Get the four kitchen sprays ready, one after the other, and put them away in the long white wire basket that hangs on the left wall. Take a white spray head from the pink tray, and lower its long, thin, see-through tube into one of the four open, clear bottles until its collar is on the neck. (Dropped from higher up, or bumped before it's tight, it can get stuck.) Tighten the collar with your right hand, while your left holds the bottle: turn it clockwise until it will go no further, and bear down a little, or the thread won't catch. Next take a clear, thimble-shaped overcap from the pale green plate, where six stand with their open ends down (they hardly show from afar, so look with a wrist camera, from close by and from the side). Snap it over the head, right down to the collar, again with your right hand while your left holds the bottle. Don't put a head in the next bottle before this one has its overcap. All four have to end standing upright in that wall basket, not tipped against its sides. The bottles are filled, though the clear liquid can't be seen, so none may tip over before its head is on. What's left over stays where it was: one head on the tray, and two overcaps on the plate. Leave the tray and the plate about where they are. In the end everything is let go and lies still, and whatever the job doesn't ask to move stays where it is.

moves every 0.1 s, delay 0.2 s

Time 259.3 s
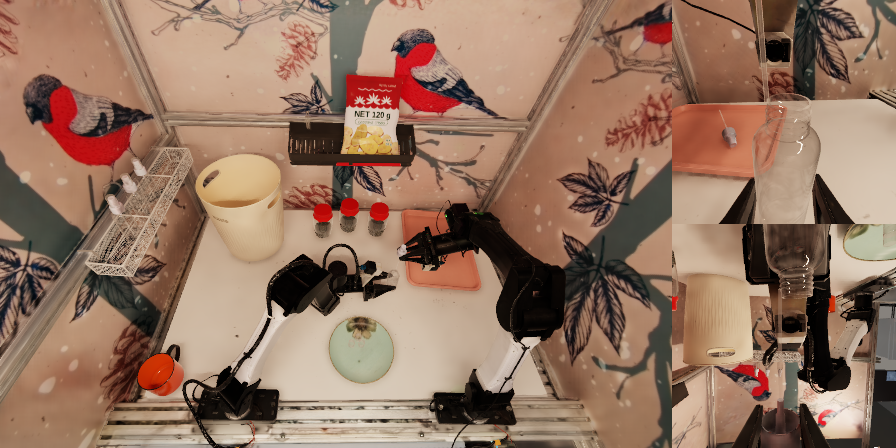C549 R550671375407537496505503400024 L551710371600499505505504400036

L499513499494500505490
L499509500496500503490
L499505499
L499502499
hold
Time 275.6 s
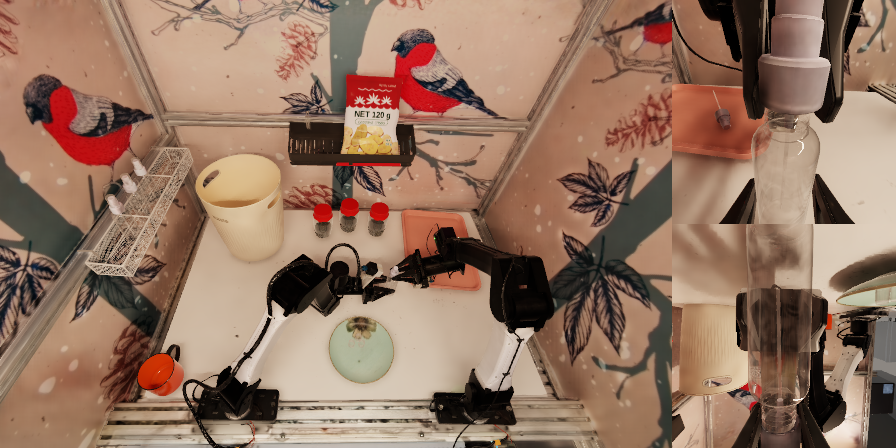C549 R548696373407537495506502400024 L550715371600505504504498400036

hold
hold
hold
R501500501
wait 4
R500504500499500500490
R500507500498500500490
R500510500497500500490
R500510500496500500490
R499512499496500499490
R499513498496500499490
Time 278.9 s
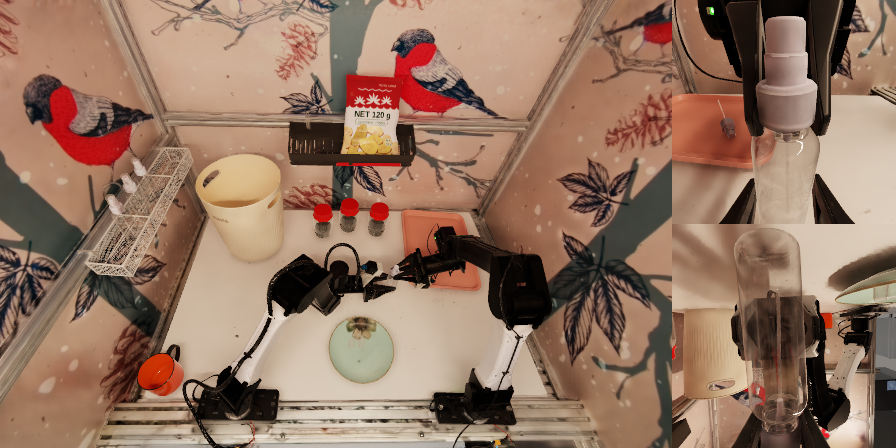C549 R549696374407537494506498400024 L551713372600501505505501400036

R499489501505500502490 L499510498496500504490
R499488501505500502490 L498509498496500504490
R499487500505500502490 L498508498496500503490
R499486500504500503490 L498507499497500502490
R499485500504500503490 L499504499
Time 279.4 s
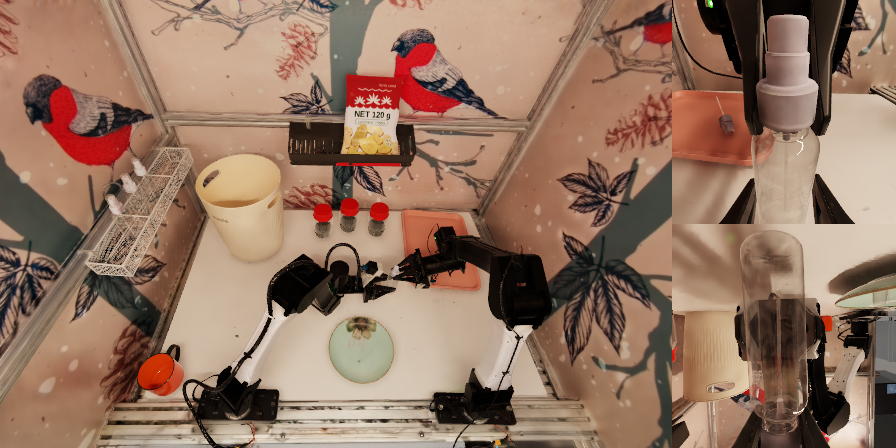C549 R549697374408539494506499400024 L551714371600503505505499400036

R499484501504500503490 L499502500
R499484501504500504490
R499484501504500503490
R499485501504500503490
R499486501504500503490
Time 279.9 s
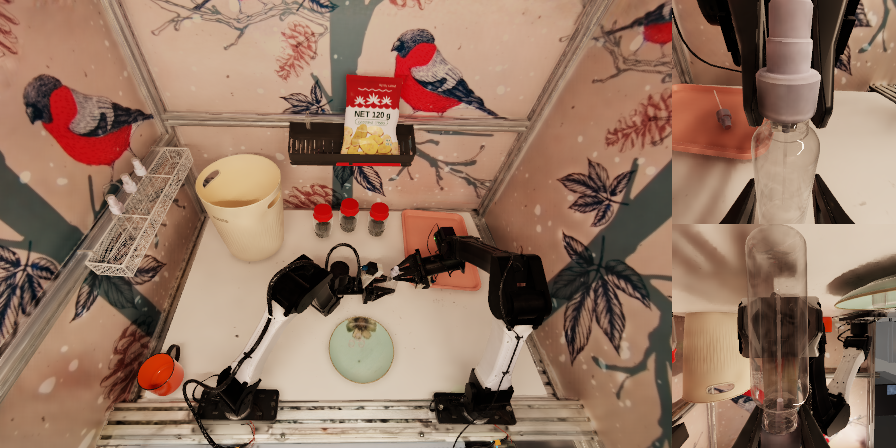C549 R549697374408539494506499400024 L551715371600505505505498400036

R499490501503500503490
R499495501
hold
hold
hold
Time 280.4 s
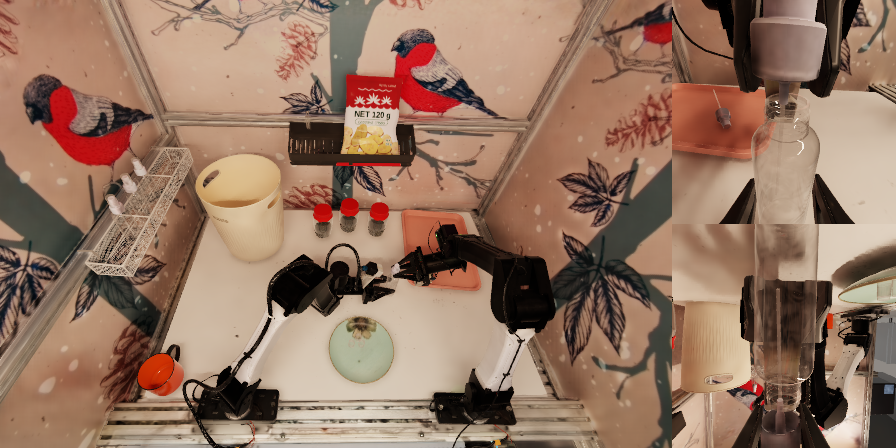C549 R549693374407537496506503400024 L551715371600505505505497400036

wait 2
R501504499
R501507499
R501510498
R501509498
R500507498
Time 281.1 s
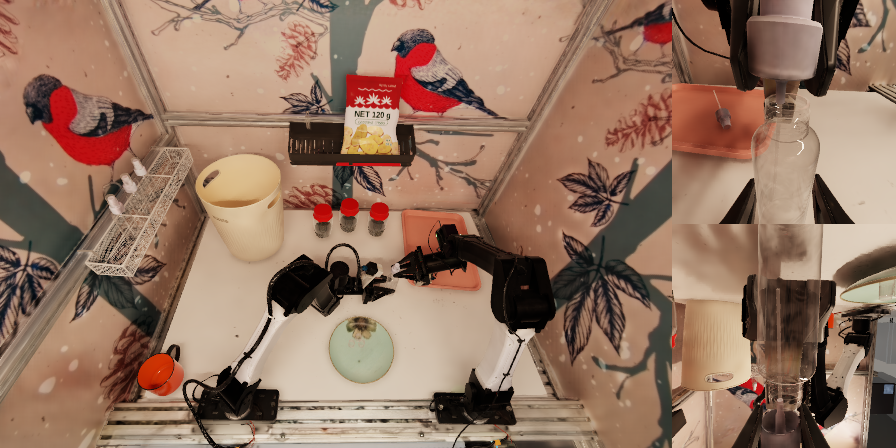C549 R549693374407537496506504400024 L551715371600505505505497400036

R500506499
R500506499
R500506499
R500506498
R500506498
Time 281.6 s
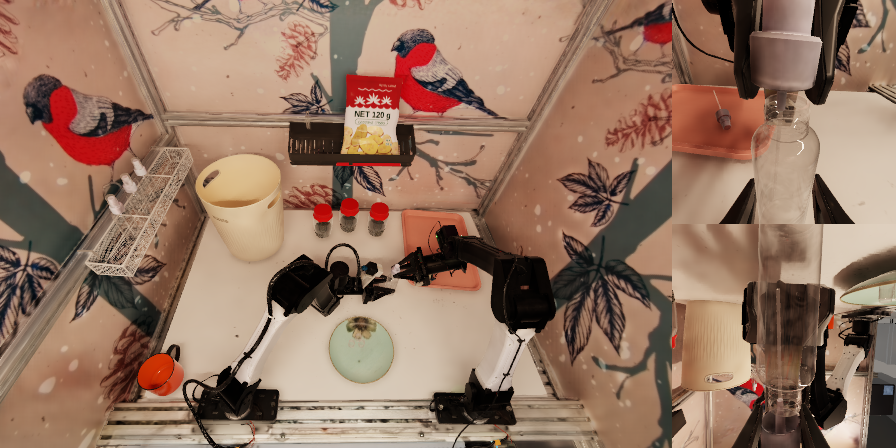C549 R549694374407537496506504400024 L551715371600504505505497400036

R500505499
R500504500
R500503500
R500503500
R500502500
hold
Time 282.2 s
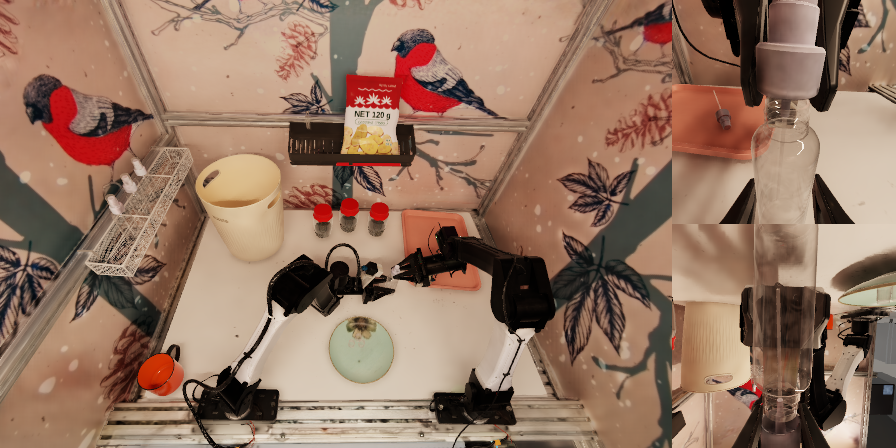C549 R549695374407537496506504400024 L551715371600504505505497400036

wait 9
R500501500
R500500501
hold
hold
hold
hold
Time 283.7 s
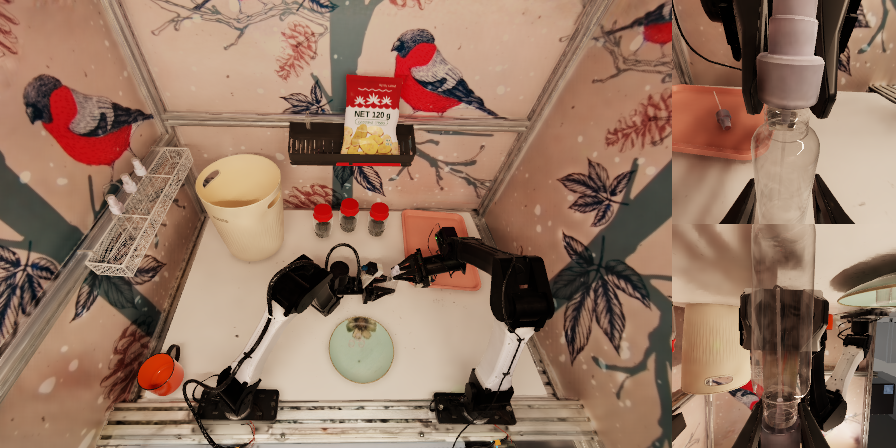C549 R549695374407537496506503400024 L551715371600504505505498400036

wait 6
R500502500499500500490
R500506500497500500490
R500509500496500500490
R500510499496500500490
R500510499497500500490
R500508499
R500505499
R500504499
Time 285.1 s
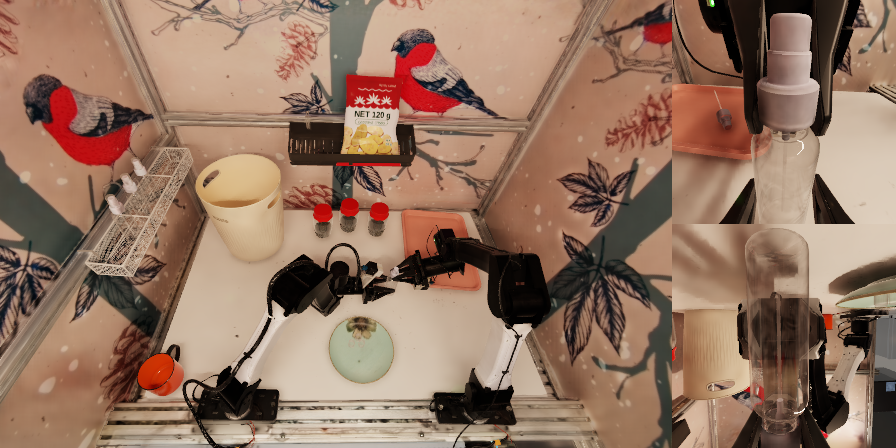C549 R549698374407537494506499400024 L551715371600504505505497400036

R500504499
R500504499
R500504499
R500504499
R500504499
R500504499
R500503499
R500503499
R501503499
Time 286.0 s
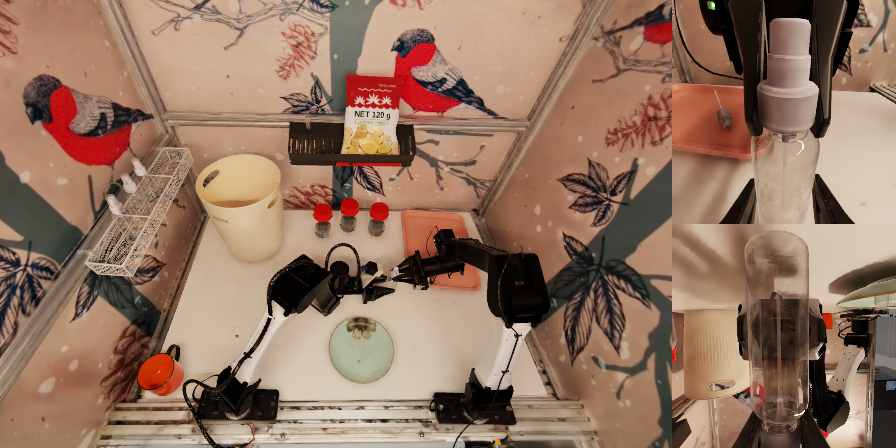C549 R549698374407536494506499400024 L551715371600505505505497400036

R501503499
R500502499499500499531
R500502499498500499531
R500501499498500499522
R500497500
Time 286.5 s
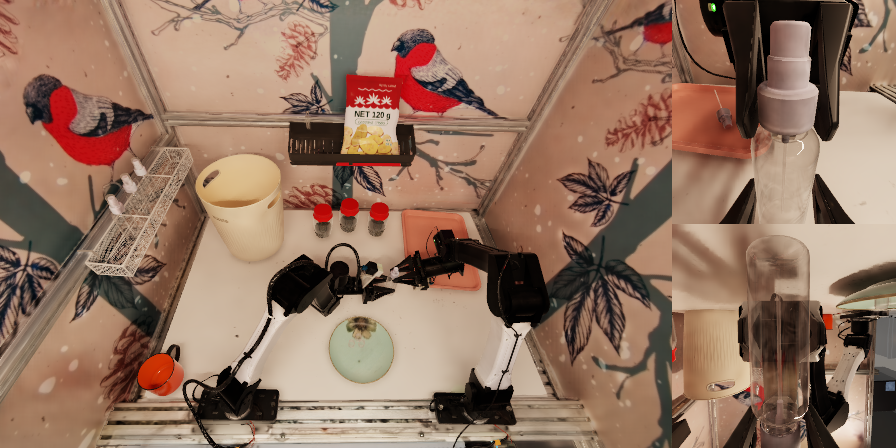C549 R549699374407536494506499400032 L551715371600505505505497400036

R500495500 L500502499
R500495500 L500502500
R499494500499498493500 L500507500
R500494500499497487500 L500512500
R500494501500497487500 L500512500
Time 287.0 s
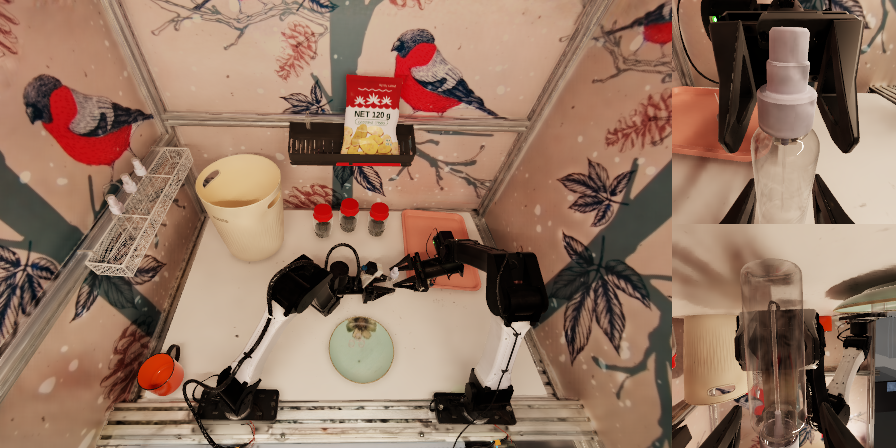C549 R549701374407537493506497400054 L551714371600504505505498400036

R499495499499497486500 L500515499
R499496497498496486500 L500515499
R499494498499496485500 L500514500
R500494499500497488500 L500512500
R500496497499497485500 L499509499
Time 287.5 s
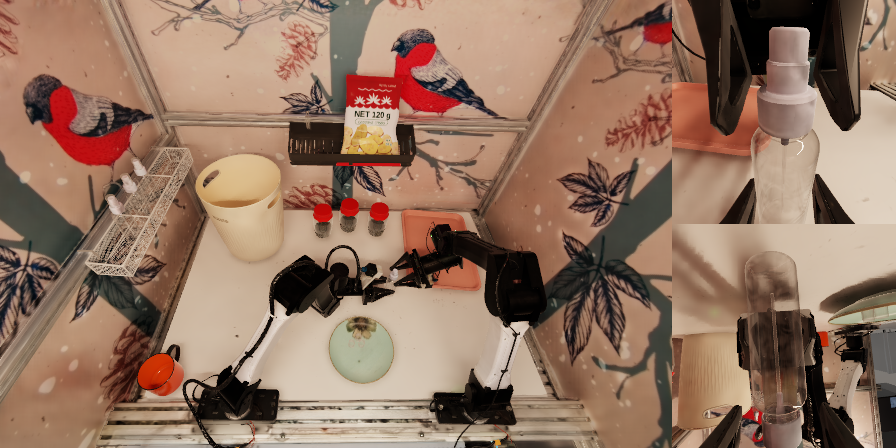C549 R549700374415551489508494401054 L551717371600504505505498400036

R501496497498497480500 L499506499
R500494499499497477500 L499506500
R501494499500498475500 L499506500
R503497497500499473500 L499506499
R505497497500500472500 L500506499
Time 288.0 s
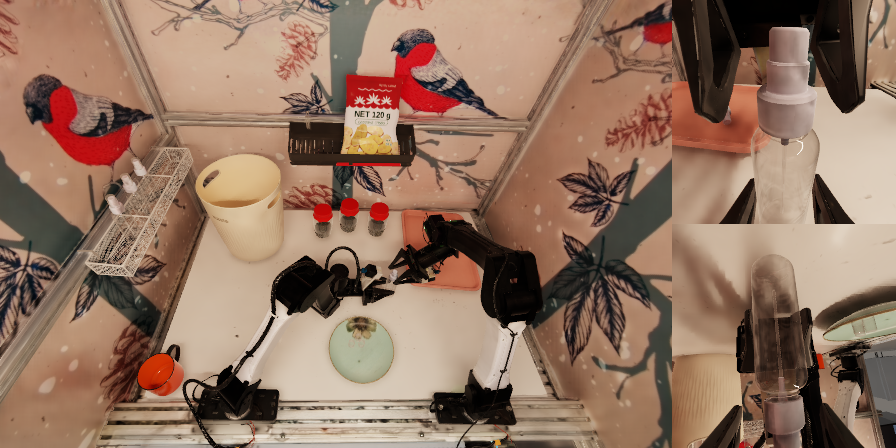C549 R548699375428568485513492401054 L551718371600504505505498400036

R506495498502500472500 L500505500
R507495500504501472500 L499505500
R507496500505502472500 L499505500
R508496500507502472500 L500505500
R508495502508502473500 L500505499
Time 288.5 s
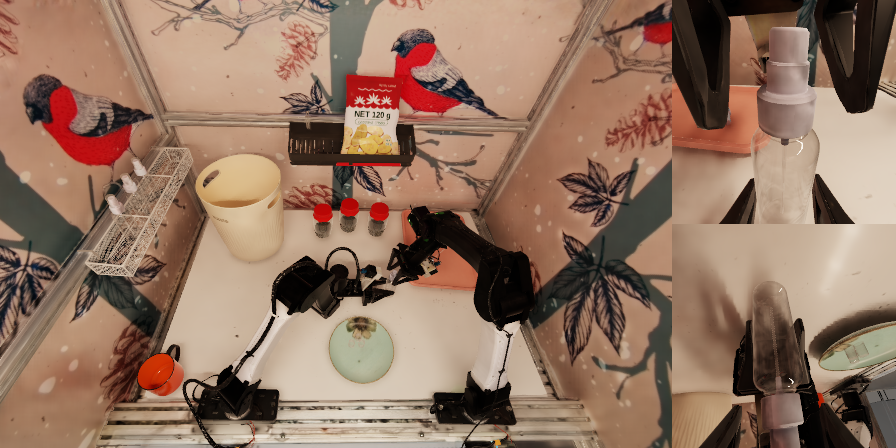C549 R547700374453587484513489402054 L551718371600503505505499400036

R509495503510503473500 L499505500
R509493505512503474492 L499505500
R508493505513503474492 L499505500
R508491506514481482495 L500505499
R508489507514458490500 L500505499
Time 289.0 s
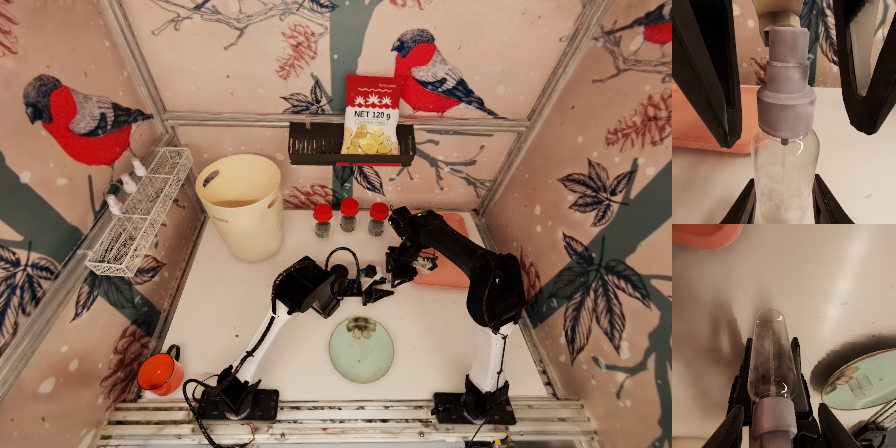C549 R547702372483598490513492401049 L551718371600503505505499400036

R508488507512439495500 L500505500
R506488507511427497500 L499504500
R504488506510421499500 L499504500
R503488506510418500500 L499504500
R501490503508416500500 L500505500
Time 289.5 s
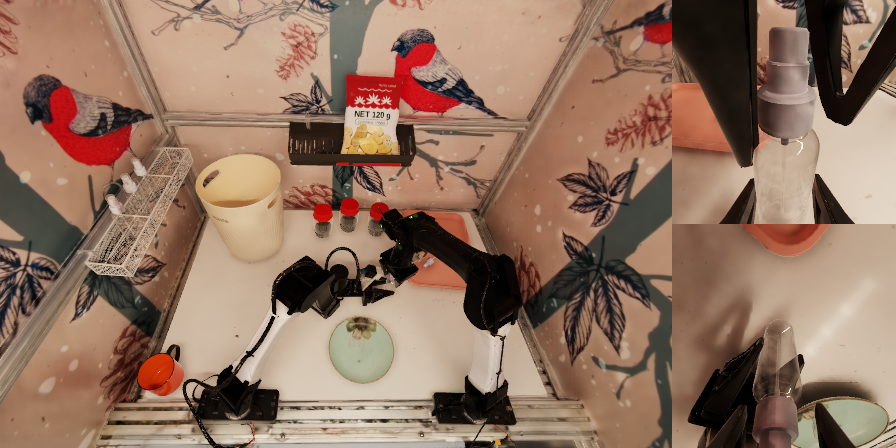C549 R547702372496600496563500422047 L551718371600503505505499400036

R500491503508416501500 L500504500
R499491504508415501500 L500504500
R498490504508415501500 L499504500
R498490505507438501500 L499504500
R498491505506461501500 L500504499
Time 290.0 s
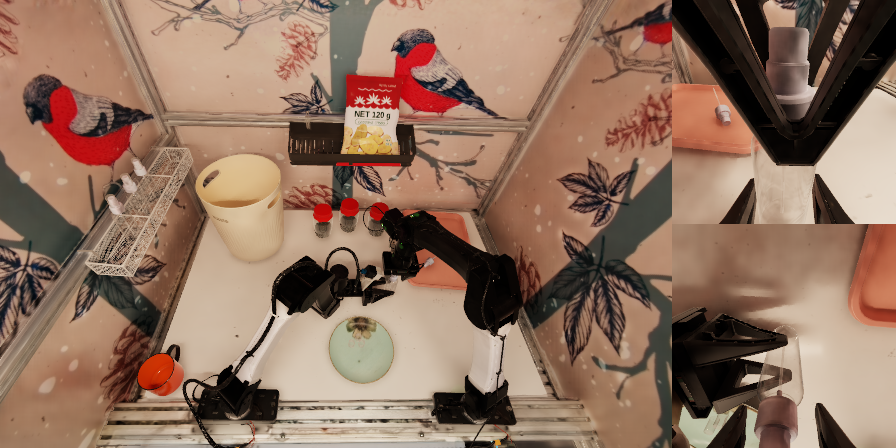C549 R549702371497600497600503500047 L551718371600503505505500400036

R499492505505480501500 L500504499
R498493505504490501500 L500504499
R498493505504495501500 L499504499
R498492505504497501500 L499504499
R499493505504499501500 L499504499
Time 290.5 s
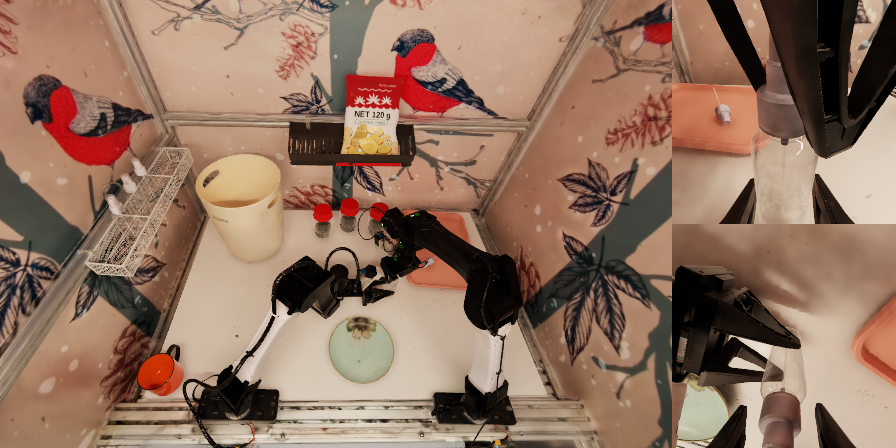C549 R550701370496600498587504549047 L551718371600503505505499400036

R499493505503500501500 L499504499
R499493505503501501500 L499504499
R498494504503501501500 L499504499
R499496502 L499504499
R500497501 L499504500
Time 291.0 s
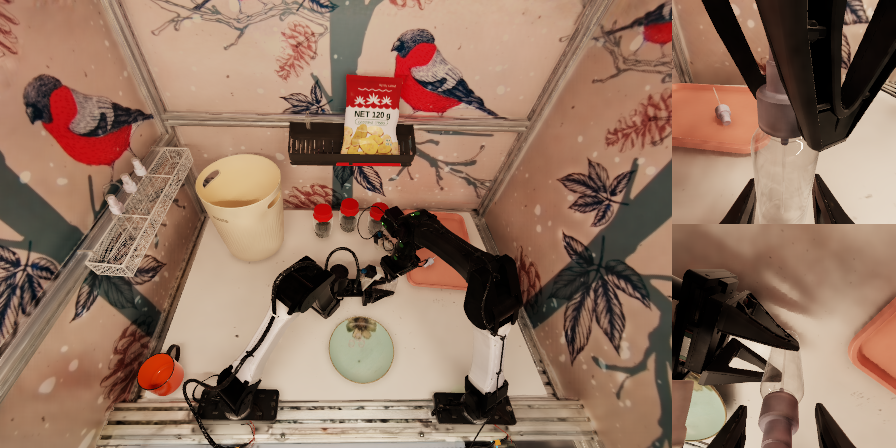C549 R549700371496600499586504552047 L551718371600503505505499400036

L499504500
L500504499
L500504499
L500504499
L499504499
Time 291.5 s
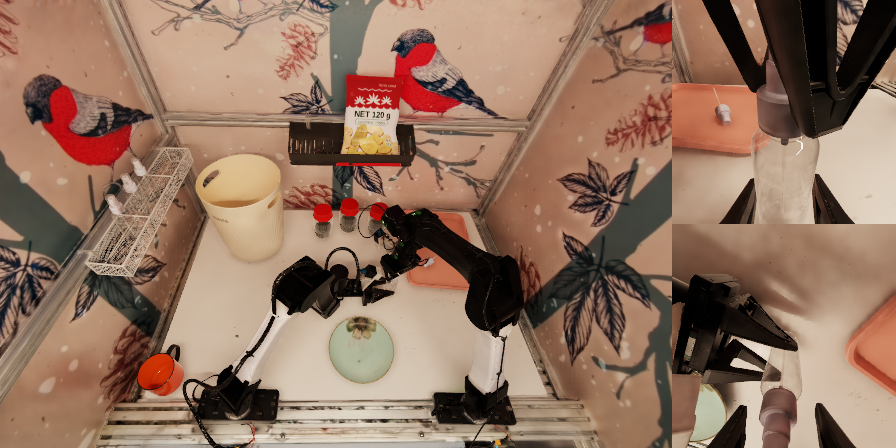C549 R549699372495600501586503552047 L551718371600503505505499400036

R500503500499500503500 L499504499
R499504501499500506500 L499504499
R498504500499499506500 L499504499
R500504498499499505500 L499504499
R500507497498499503468 L499504499
R499510496498498502468 L499504499
R499509497495522502483 L499504500
R500509497493546502490 L499504499
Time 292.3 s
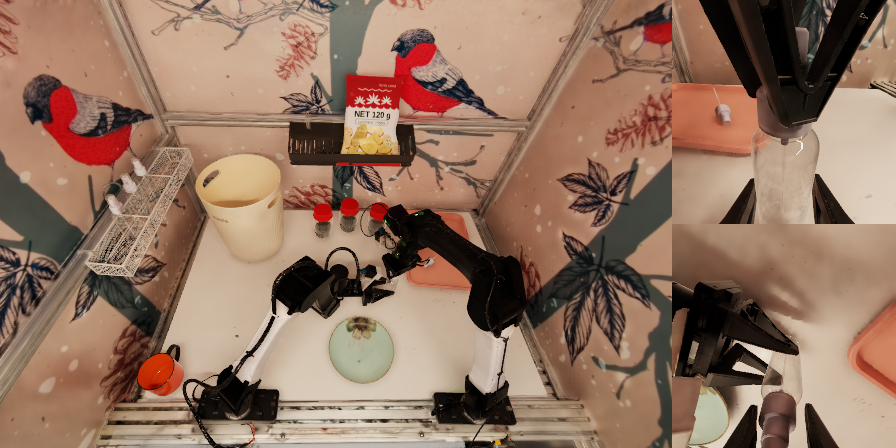C549 R549700373491600502586506551028 L551718371600503505505499400036

R500509497490566502490 L500504499
R500509497489577502490 L500504499
R499509496488584503490 L499504499
R498509495487588504490 L499504499
R497508495488589505490 L499504498
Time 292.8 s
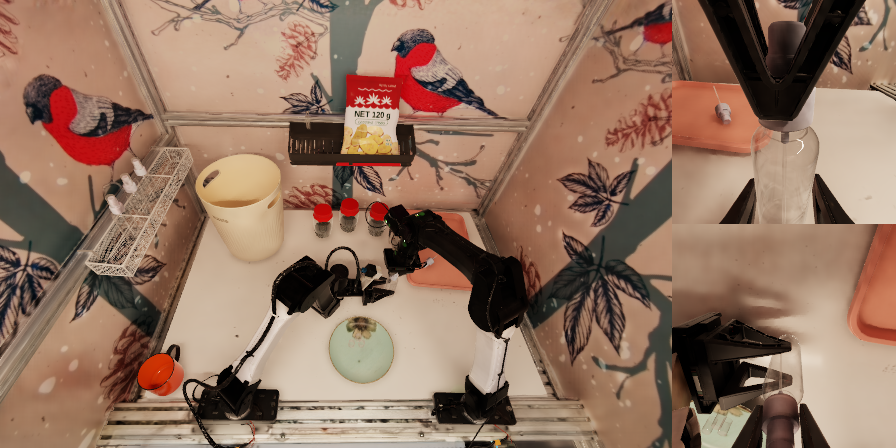C549 R549700373493600503600507497024 L551718371600503505505497400036

R496507495488589505490 L499504498
R494506496488590506490 L499504498
R494505496489589506490 L499503498
R493502498492565506490 L498504499
R492500499495541505490 L498504499
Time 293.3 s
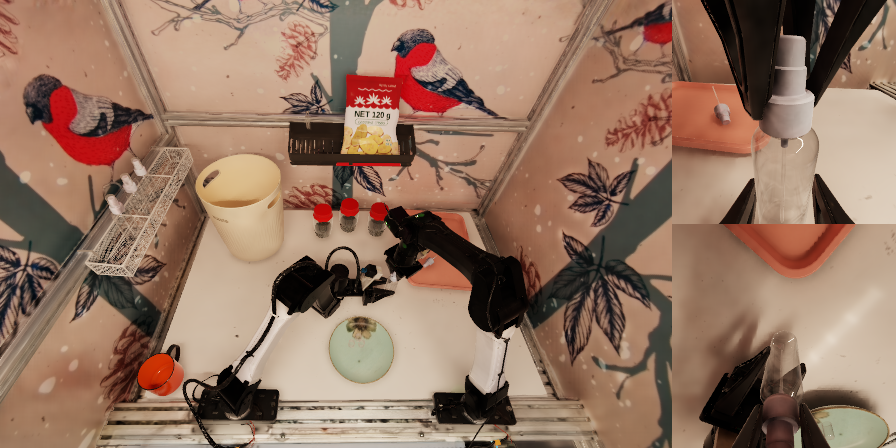C549 R550701374495600501548503412024 L551718371600503504504498400036

R492500499499498504517 L498504499
R492500500502464504518 L499504498
R493500500505439503513 L499504498
R497500499507425501500 L499503498
R498500499508418500500 L498503499
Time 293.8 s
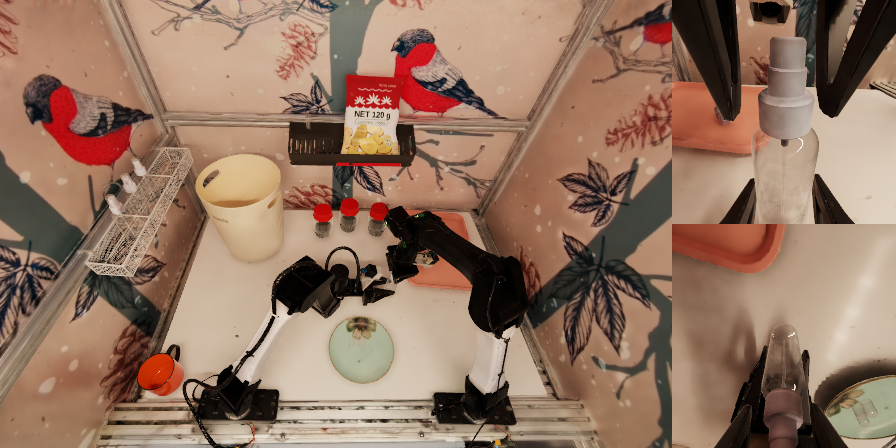C549 R548701374492600500527502404040 L551718371600503504504498400036

R499501499508415499500 L498503499
R499501499509413499500 L499503499
R500501499509412499500 L499503498
R500501499509411499500 L499503498
R500501499509411498500 L499503498
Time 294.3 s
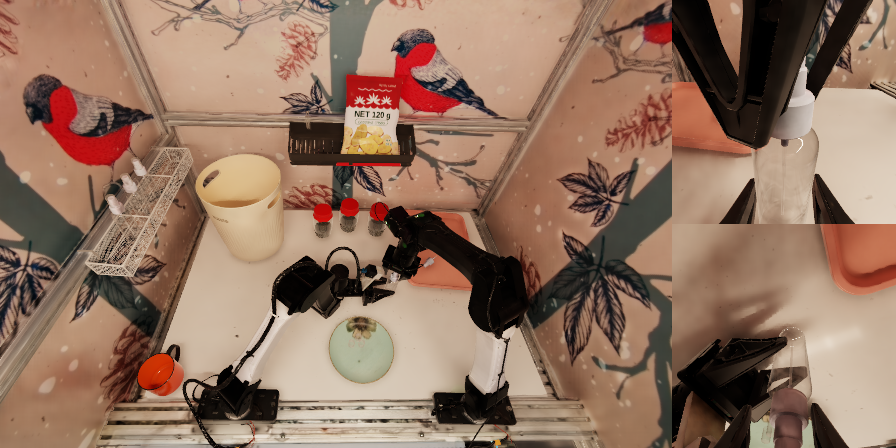C549 R548700373491600501590509457040 L551718371600503505505498400036

R500501499506435499500 L499503498
R501501499503459499500 L499503499
R501505499500478499473 L499503499
R501508499499488499473 L499503499
R501508499496517500485 L500503498
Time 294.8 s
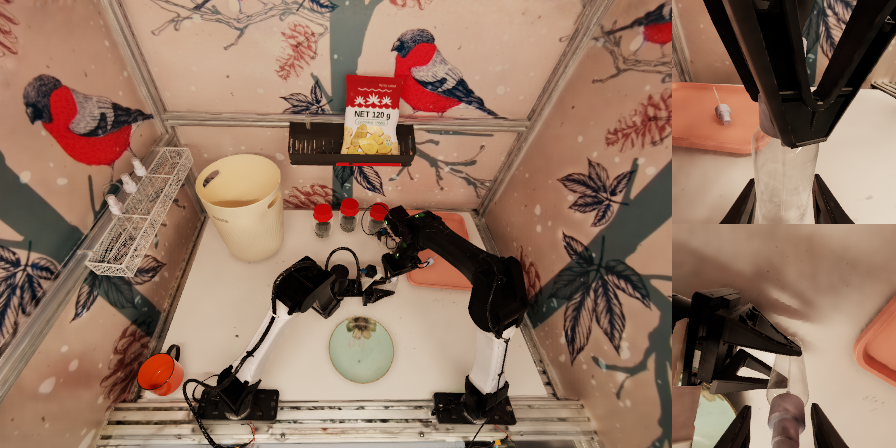C549 R549700372490599503589508545035 L551718371600503505505498400036

R499508498493543501490 L500503498
R499508497490564502490 L500502499
R499508496489576502490 L499502499
R498508496488582503490 L499502499
R497507496488586504490 L500502499
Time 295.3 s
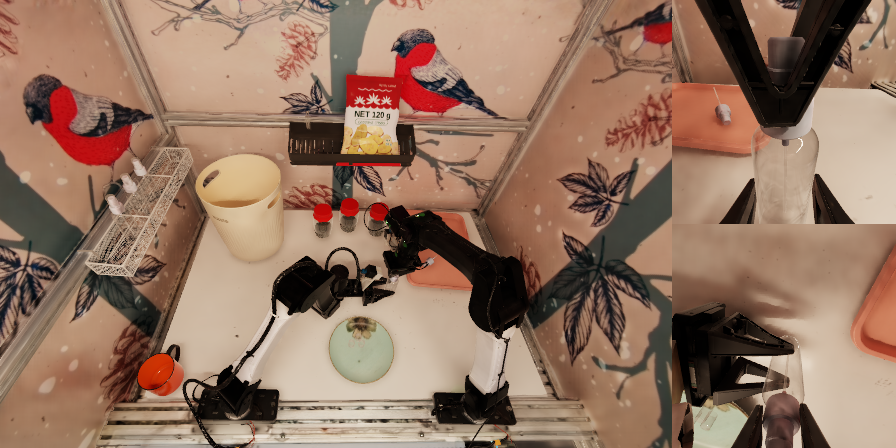C549 R549700373492600503599508514024 L551718371600503505505499400036

R500500500500500500490 L500503500
R500500500500500500490 L500502501
R499500500500493500490 L499502501
L499502501
L500502500
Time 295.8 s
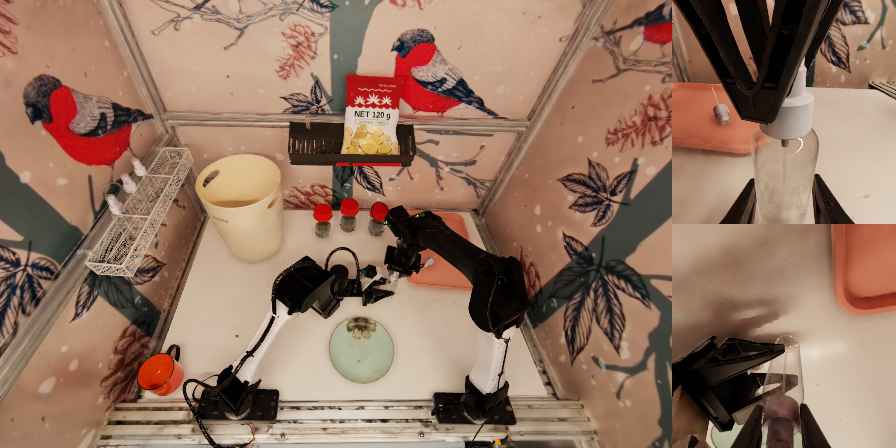C549 R549700374494600503596507474025 L551718371600503504504498400036

R499500500500499500516 L500502500
R499500500500499500516 L500502500
R499500501500499501512 L500502500
L500502500
L499502501
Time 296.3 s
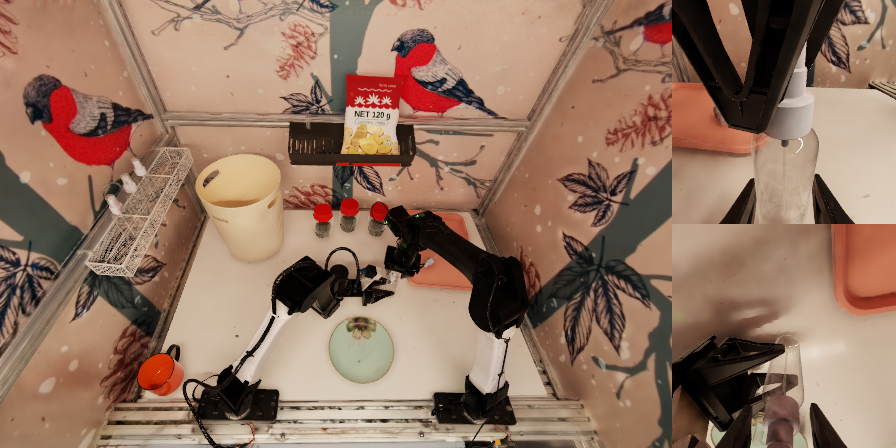C549 R549700374494600503596507474039 L551718371600503504504498400036

L499502501
R500487500 L500502501
R500473500 L500502500
R500465497500498499500 L500502500
R501466490499497498500 L500502500
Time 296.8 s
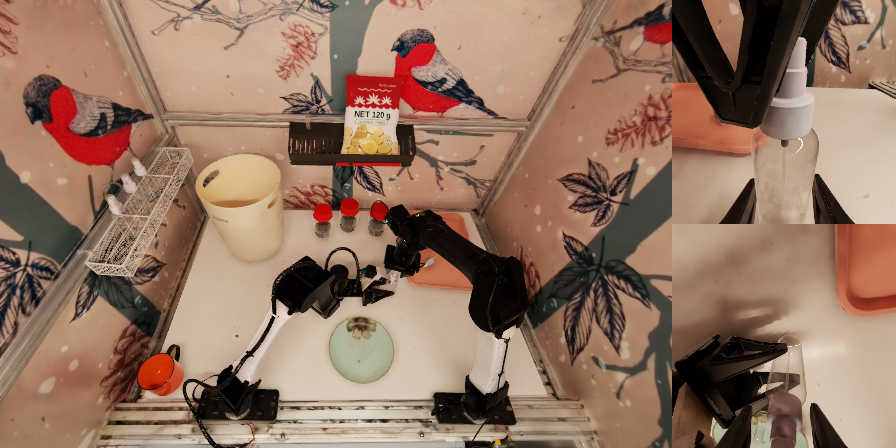C549 R549698374492600504596509475039 L551718371600503504504498400036

R499480475498492497500 L500502500
R496489465499487496500 L500502500
R491498457502481496500 L499502501
R489505454503478496500 L499502501
R488513457505477496500 L500502501
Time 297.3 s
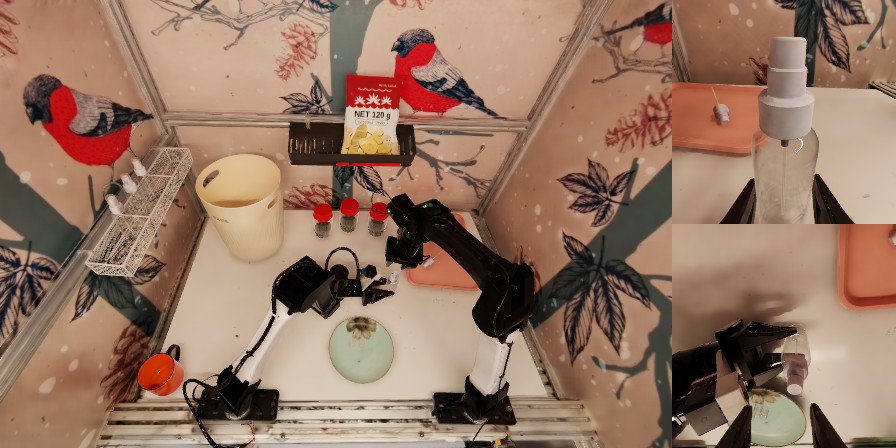C549 R546686371490599508598511483039 L551718371600503504504498400036

R485516464508477497500 L500502500
R483520468509476497500 L500502500
R482521470510476498500 L500502500
R481524473510477498500 L500502500
R480527475510478499500 L499502501
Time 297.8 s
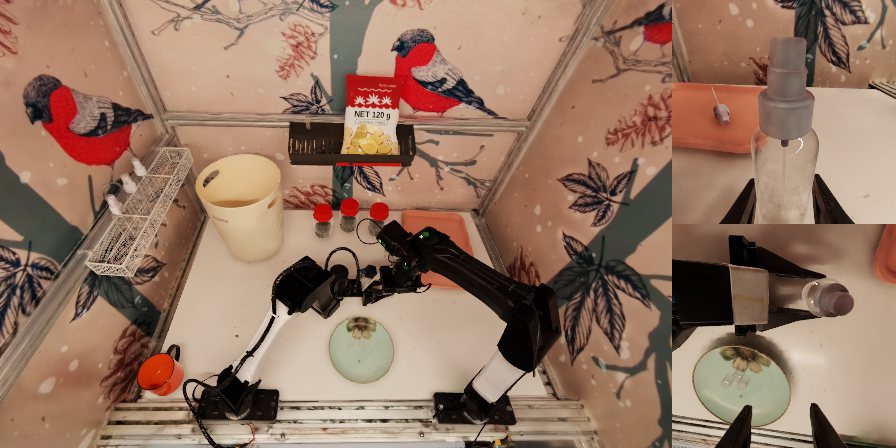C549 R541690351490599510599508515039 L551718371600503504504498400036

R485521485508484499500 L499502501
R484523487509485500500 L500502501
R482525486509484500500 L500502500
R485524485508486500500 L500502500
R483527484508485500500 L500502500
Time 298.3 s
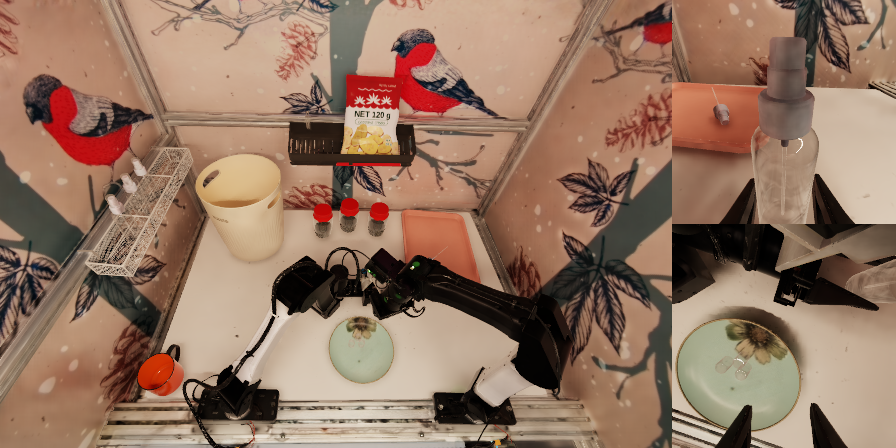C549 R535698340487598515591506540039 L551718371600503504504498400036

R483527488508486501500 L500502500
R483527487508486501500 L499502501
R488519493507491501500 L499502501
R489517496506493501500 L500502501
R491517496506494500500 L500502500
